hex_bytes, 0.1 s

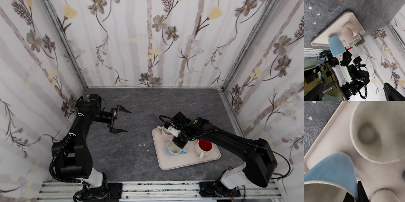R 162 794 355, -16 98 15, 64 -1 77, 7. L -118 671 412, 88 47 9, 16 -46 87, 93. Camera 900, 2 77 64, 100 -2 0

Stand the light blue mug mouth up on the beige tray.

7F87FE8048057F8802FFF800800800800800800000
